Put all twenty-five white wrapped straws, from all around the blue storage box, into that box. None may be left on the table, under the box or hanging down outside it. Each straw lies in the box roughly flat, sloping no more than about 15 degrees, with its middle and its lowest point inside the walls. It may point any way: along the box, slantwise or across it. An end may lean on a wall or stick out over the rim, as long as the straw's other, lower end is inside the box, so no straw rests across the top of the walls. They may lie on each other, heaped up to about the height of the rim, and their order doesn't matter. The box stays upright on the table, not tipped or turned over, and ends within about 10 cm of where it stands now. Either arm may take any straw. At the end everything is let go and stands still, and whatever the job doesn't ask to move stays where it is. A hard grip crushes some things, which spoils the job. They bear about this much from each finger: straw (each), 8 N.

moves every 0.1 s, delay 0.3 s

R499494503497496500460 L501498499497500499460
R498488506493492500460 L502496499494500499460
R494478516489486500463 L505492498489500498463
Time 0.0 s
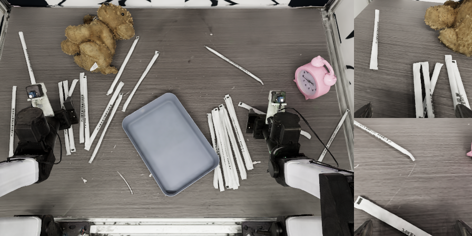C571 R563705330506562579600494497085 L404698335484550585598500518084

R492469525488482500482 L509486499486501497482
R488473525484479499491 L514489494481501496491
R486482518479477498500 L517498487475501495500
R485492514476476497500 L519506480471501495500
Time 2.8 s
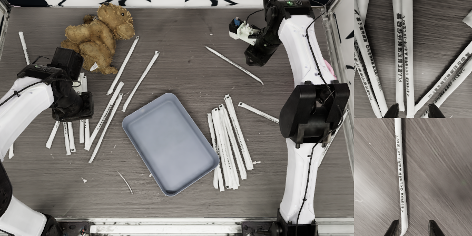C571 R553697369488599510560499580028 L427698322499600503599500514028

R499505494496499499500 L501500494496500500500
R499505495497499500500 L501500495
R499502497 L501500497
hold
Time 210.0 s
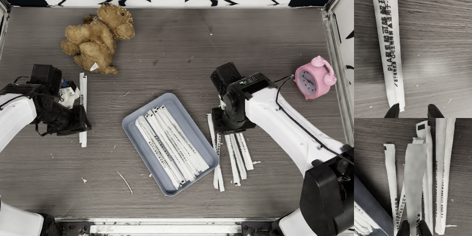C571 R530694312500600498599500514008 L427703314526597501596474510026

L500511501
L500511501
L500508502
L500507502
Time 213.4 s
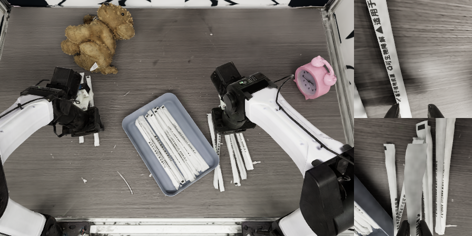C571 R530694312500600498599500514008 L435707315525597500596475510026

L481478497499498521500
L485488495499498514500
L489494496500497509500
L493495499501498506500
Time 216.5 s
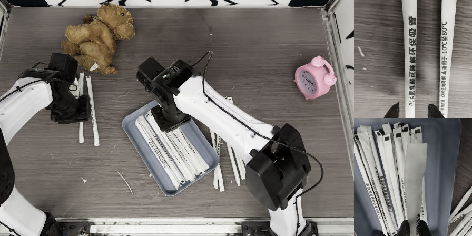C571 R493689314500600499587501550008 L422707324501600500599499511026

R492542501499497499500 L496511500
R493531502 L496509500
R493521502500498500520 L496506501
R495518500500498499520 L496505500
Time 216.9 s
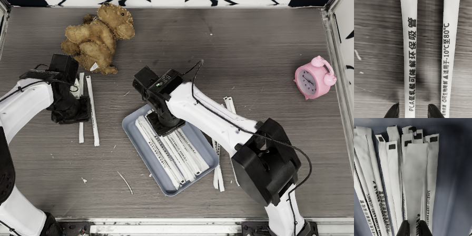C571 R490699314501600498584501554008 L422709323501600500599499511026

R499511499499500499511 L496505500
R502505498498502498500 L496505500
R509496498497505499500 L496504499
R516488499497508500500 L497502499
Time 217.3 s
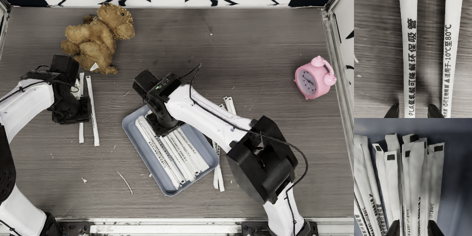C571 R489703315499600500584501554027 L422710324501600500599499511026

R526482500497512501500 L497501499499499501481
R535476502497515502500 L497501499499499501481
R540476503497516502500 L497501499499500501492
R541480502497516502500 L497500499
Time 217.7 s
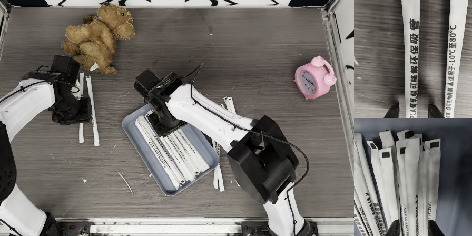C571 R491702315499600499586501551027 L422710324500600500599500511022

R542488500497515502500 L497500499
R542494499497515502500 L498500499
R539500501497515503500 L496491499
R532505504499513504500 L495484499
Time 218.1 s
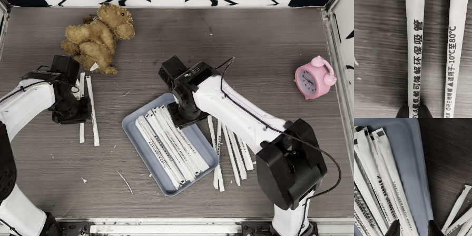C571 R506694318496600498594505534027 L422710324500600500599500511007

R522506504500510504500 L496480499
R512509504501507503500 L498475501
R504509504501505503500 L500472503
R501510504501504503500 L500471503503501498500
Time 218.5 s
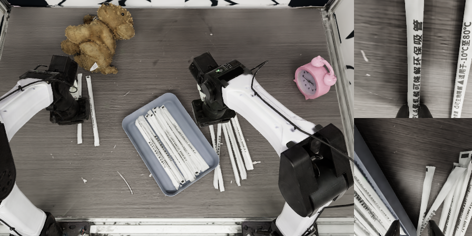C571 R519695318494600495598507519027 L419709323497600497599503512007

R500509504501504503500 L500470505504501498500
R501508504501503502500 L501471505505501498500
R501507503501503502500 L502472505505501498500
R501507503501503502500 L502474504505501498500
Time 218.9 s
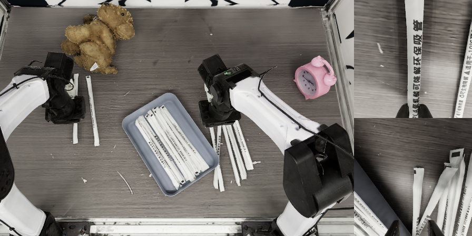C571 R521699318492600496598508516027 L417706322497600495599504512007

R501507502500503501500 L502474505505501498500
R501506503500503501500 L502474506505501498500
R500504503 L503477506505501498500
R500504501 L504479506505501497500
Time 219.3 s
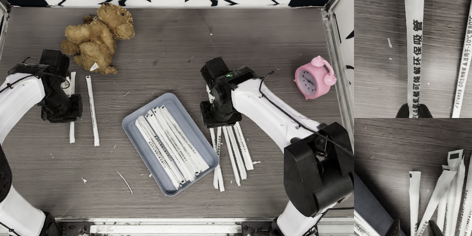C571 R522701318492600496599509513027 L416703322497600495599504512007

R500504500 L505482505505501497500
R499503500 L505482506505501497500
R499503500 L506482507506501497500
R499503500 L506482507506501497500
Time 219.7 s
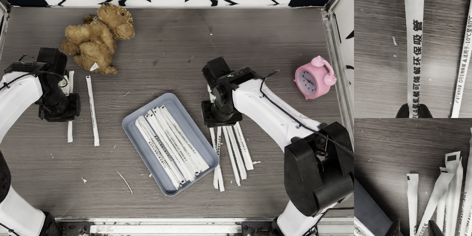C571 R522701318491600497599509513027 L416702322497600494599504512007

R499503500 L506484506505501498500
R500503500 L505491504503500498500
R500503500 L505498501
R501503499 L503502499
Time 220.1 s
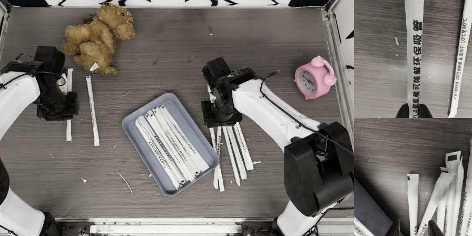C571 R522701318491600497599510512027 L416699323497600497599503512007

R501503499 L503502499
R501503499 L501502499
R501502499 L501502499
R500502499
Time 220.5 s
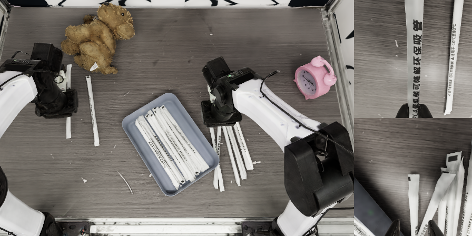C571 R522701319490599497599510512027 L416697323498600499599502512007

R500502499
hold
hold
hold
hold
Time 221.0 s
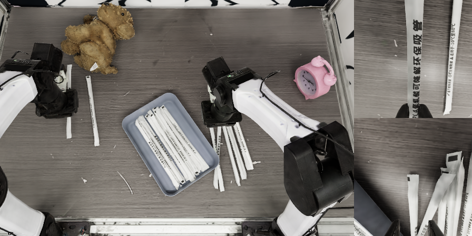C571 R522702318491599497599510511027 L416697323499600499599502512007

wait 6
R498502503501500498500
R496503506501500496500
R495509509502500492500
R493512512503500490500
R495513511504500492500
R499513509504501495500
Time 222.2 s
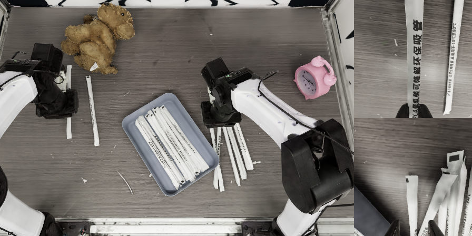C571 R522704319493600495599507511027 L416697323499600499599502512007

R501509509504501497500
R501507507503501498500
R502507504
R502506502
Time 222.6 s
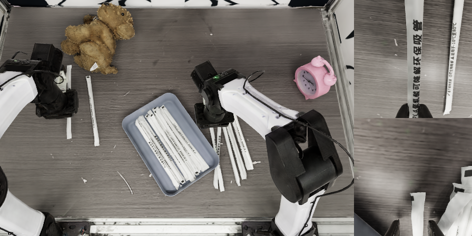C571 R520708320499600496599502511027 L416697323499600499599502512007

R503504501 L500496488500498500500
R503502501 L501491475500496500500
R503502501 L511486466500494500500
R503502500 L520477468503493500500
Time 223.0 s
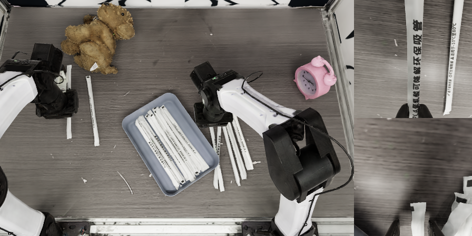C571 R520710321499600497599502510027 L416697323499600499599502513007

R503502500 L527476469504492500500
R503502500 L518483477502492500500
R503502500 L519487477500490500500
R503502500 L523488477500489500500
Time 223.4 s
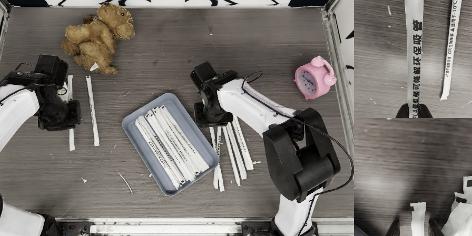C571 R520710321499600497599502510027 L422695312499600499599502516007

R503501500 L530488472500489500500
R503501500 L522488478501491500500
R503501500 L522489480501490499500
R503501501 L525490479500488500500
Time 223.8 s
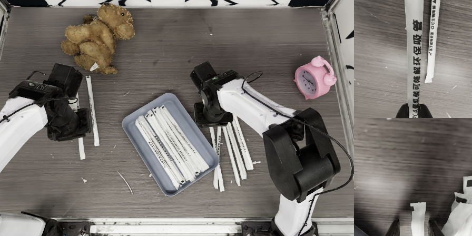C571 R520710321499600497599502510027 L429693306498600498598502521007

R503501501 L532490476500488500500
R503501501 L525491481500490500500
R503501501501499498481 L523491484501489499500
R503501501501499498481 L527491485501488499500
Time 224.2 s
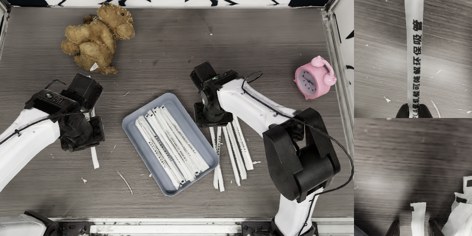C571 R520710321499600497599502510027 L439691300498600498596502527007

R501501500501499499491 L534491482501488499500
L527491487501490499500
L527493491501489499500
L531496491500488500500
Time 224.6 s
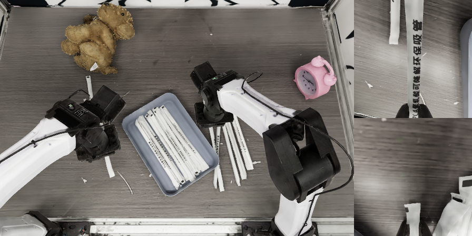C571 R520710321500600497599500510008 L450691293498600498594503533007

L538498489500488500500
L530497492501490500500
L529499496501489499500
L532501498501488499500
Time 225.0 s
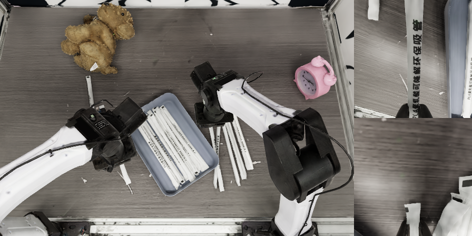C571 R520710321500600498599500510008 L458691289498600498592502539007

L541504498501488499500
L532503498501491498500
L531506502502491498500
L531510506502491498500
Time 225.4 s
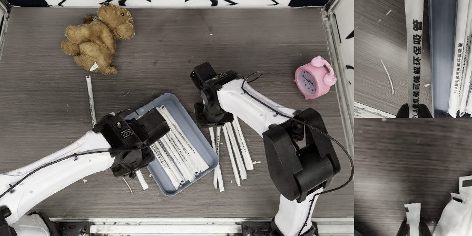C571 R520710321500600498599500510008 L468693286497600498589504546007

L534513508502492498500
R508494501 L530517511501494498500
R515488504 L525518514501495498500
R518474504 L518513515502497498500
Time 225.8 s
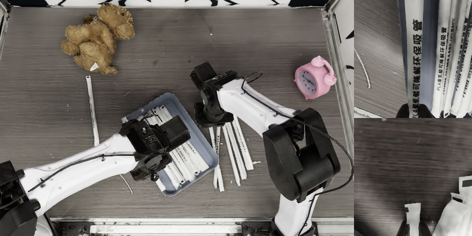C571 R520710321500600498599500510008 L478697285497600498586504552007

R519460506 L513508513502498498500
R513460504 L508500510502498498500
R501449505503499502500 L506497509501498498520
R496445502502499502500 L504497507501499498520
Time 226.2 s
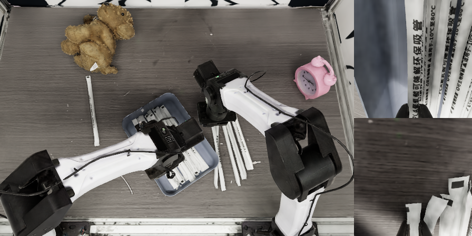C571 R525709321502600495599499510008 L485705288497600498584504554007

R496452500 L503497506501499499510
R498463498 L497486507500501499500
R500476495 L491474511500503500500
R500482495 L479469518500505500500
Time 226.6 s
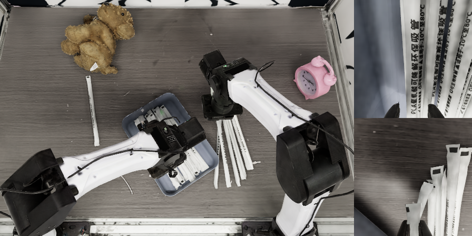C571 R525700324501600497599499510008 L486705288498600499584502554026

R499482499 L469467524500507500500
R498482500503499502500 L461468525501508499500
R497482501503499502500 L471474517501508500500
R497483502503499502500 L470480515500509500500
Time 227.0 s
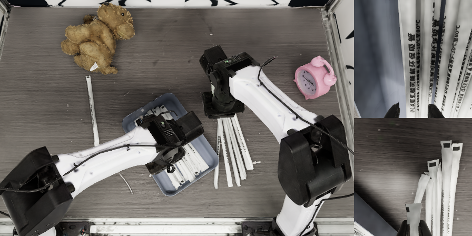C571 R525696323502600495599499510008 L483701293498600498585503553027

R497488502502499502500 L465486516499510501500
R498495500 L459487520500510501500
L466487516500508500500
R500502499 L468488515501509500500
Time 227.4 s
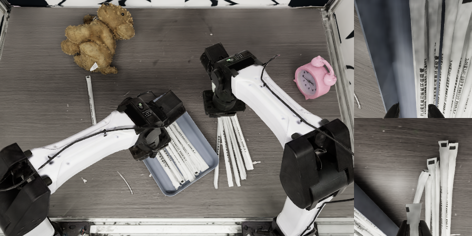C571 R525693323501600498599499510008 L476697299499600499587501549027

L467490517501510500500
L461491521501510500500
L468491518501508500500
L468491517501509500500
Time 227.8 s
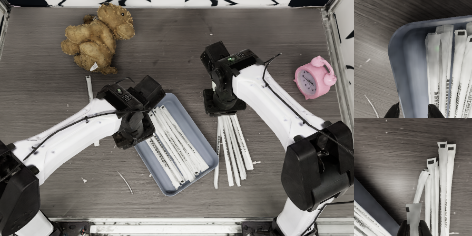C571 R525692323501600498599500511008 L466696305499600498590502544027

L467493518501510500500
L462494522501511500500
L469494518501508500500
L470497518502509500500
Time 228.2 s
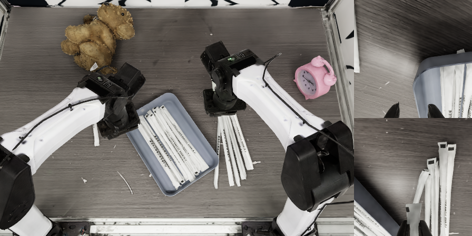C571 R525692323501600498599500511008 L456697312499600497592502539027

L470499520502510500500
L467502523502511500500
L470502521501508500500
L476504519501508500500
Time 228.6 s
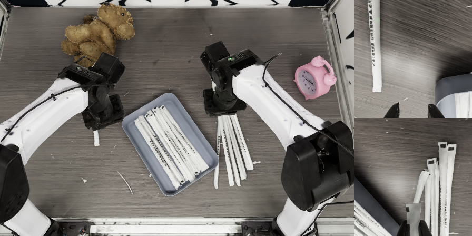C571 R525692323501600498599500511008 L446697318499600498594501533027

L482504518502508500500
L484503518503507500500
L485502518503505500500
L486501516502504500500
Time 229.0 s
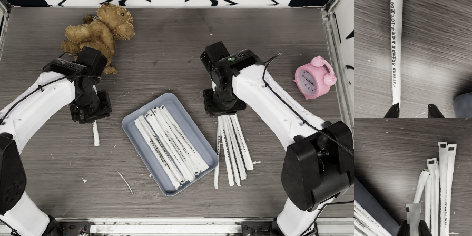C571 R525692323501600498599500511008 L437700322499600496596502528027

L488499515502504500500
L489499514503503500500
L490498513503503500500
L490499513503503500500
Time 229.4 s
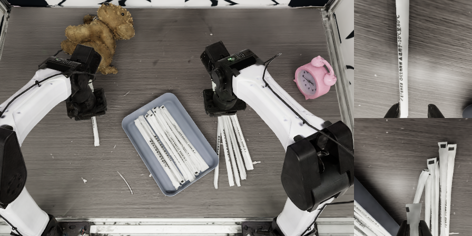C571 R525692323500600498599500511008 L433702325499600496597502525027

L490500512502502500500
L492499511
L494496510
L496495509
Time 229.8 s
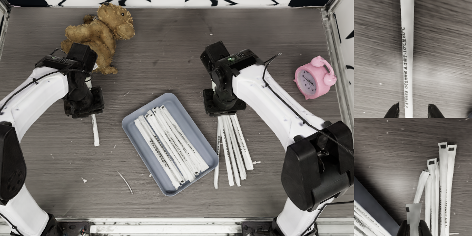C571 R525692323500600498599500511008 L431703326499600497597501523027

L496494508
L496495508
L496495508
L496496506
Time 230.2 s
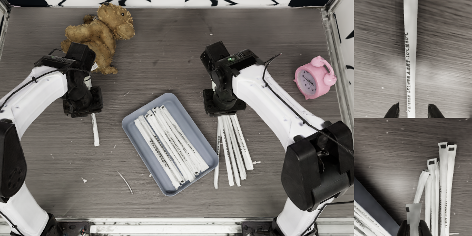C571 R525692323500600498599500511008 L431703327499600497597501522027

L498498503
hold
hold
hold
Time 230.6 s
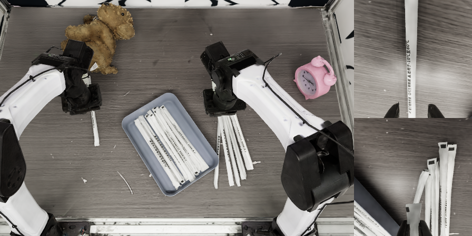C571 R525692323500600498599500511008 L430702329500600499597500522027

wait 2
R490491500500497500500 L499502495
R481481500500493500500 L500505491
R469475502500489500500 L500510489
R462472502501486500500 L500513488
R461474499500486499500 L500513491
R476484496498490498500 L501507496
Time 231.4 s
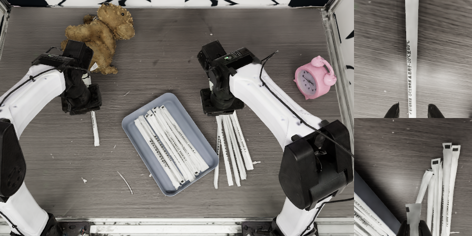C571 R520689324500600499599500516008 L430704328500600498598501522027

R476490496497490498500 L501505498
R472493496497490498500 L501505500
R463493499498488499500 L501507499
R459502498499486499500 L501507498
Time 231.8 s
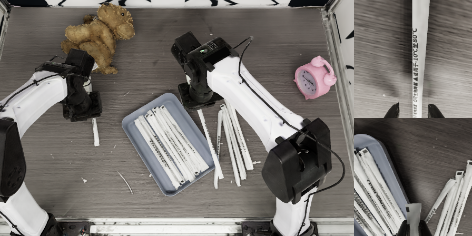C571 R508683325499600500596501529008 L429708326499600497598501522027

R462511496499485499500 L501507498
R467519496499486498500 L500508497
R475527499499487498500 L500508495
R480532501500487499500 L500507495
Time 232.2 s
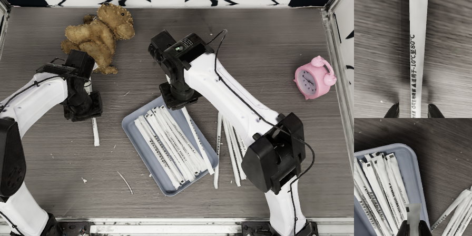C571 R496684326499600499592501539008 L430709326500600499598500522027

R484529503501489501500 L500507495
R488531504502493502500 L500506495
R491533504502495501500 L500506494
R493527504502497501500 L500506494
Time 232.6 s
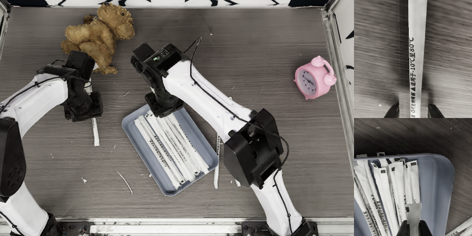C571 R489693324502600497586500551008 L430710327500600500598500522027

R493519504502498501500 L500504495
R493510504502499502520 L500503497
R494505503502499502520 L500502496
R497496501501502501511 L500502496499500500481
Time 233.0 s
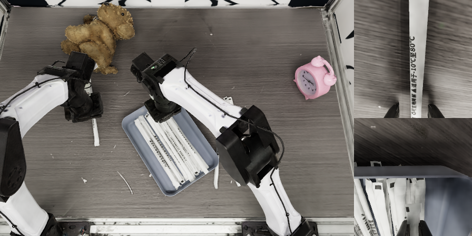C571 R488703325502600496584500555008 L429710326500600500598500522027

R500487499501505500500 L500502497499500500481
R511476496501511500500 L500502496499500501492
R521466494501517500500 L500502496
R532463491501520501500 L500502496
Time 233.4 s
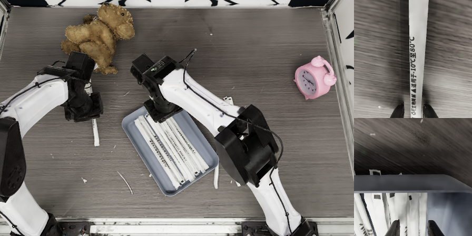C571 R487705325501600498584500554027 L429710326500600500598500522007

R539460490502522502500 L500502496
R539465492503521502500 L500502496
R538474493504521502500 L500502496
R537483492504521502500 L500502496
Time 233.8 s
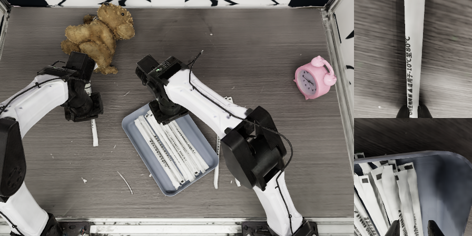C571 R495700321503600495591499541027 L429710326500600500598500522007

R534487493504520502500 L500502496
R535490496505520503500 L498494496
R532492498506520503500 L497488496
R530494497505519503500 L496483495
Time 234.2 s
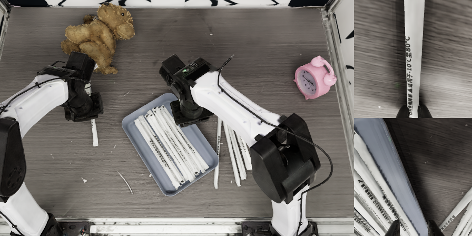C571 R507697317504600494597498524027 L429710326500600500598500522007

R519492501505514503500 L496482495
R512496503506511503500 L496476497
R509499503506509503500 L496470501
R509501502505509503500 L496467504503500499500
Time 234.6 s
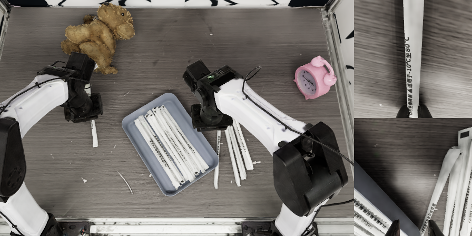C571 R519698314503600493600497506027 L429710325499600498598501522007

R508499504505508503500 L495467506504501499500
R506496506505507503500 L494471505504501499500
R504495505505506503500 L495474504503501499500
R504494505505505502500 L496475504503501499500
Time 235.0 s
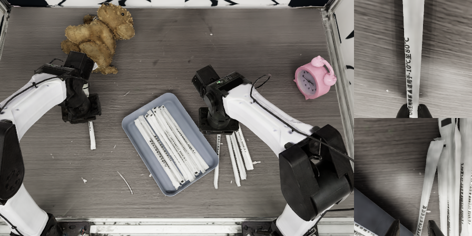C571 R523701312503600493600497498027 L428707323498600495597503522007

R504494504505505502500 L496474506504501499500
R505494504505505502500 L496474506504501499500
R504493504505505502500 L497475506505501499500
R502491505505504502500 L498478506505501499500
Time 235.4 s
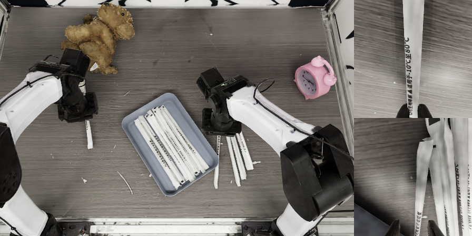C571 R525704312502600494600498493027 L427704323498600495597503522007

R500490506505503502500 L498480506504501499500
R500489506505502502500 L498482506504501499500
R500489505504502502500 L498482506504501499500
R501490504503502501500 L499483507504501499500
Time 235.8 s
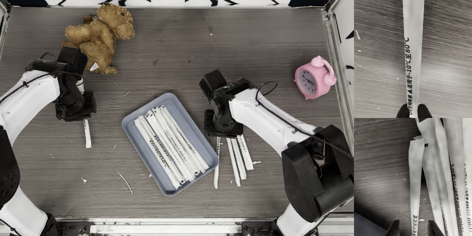C571 R526705312502600494600498491027 L427702323498600495597503522007

R500494503 L499484506504501499500
R500498501 L500489504503501499500
L500496500
hold
